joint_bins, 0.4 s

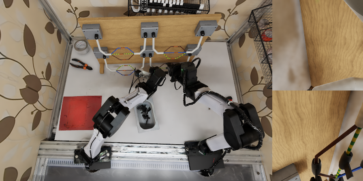R joints 17 98 52 17 -3 99, 456 -154 128, 81 30 -50, -53 2 -85, 1. L joints -47 130 87 9 -23 -113, 464 -89 85, 81 -30 -50, 51 -3 86, 10. Camera 66 55 886, 32 -1 -95, -6 -100 -1

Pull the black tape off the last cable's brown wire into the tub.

110 124 121 133 68 118 0 128 128 128 128 128 128 0
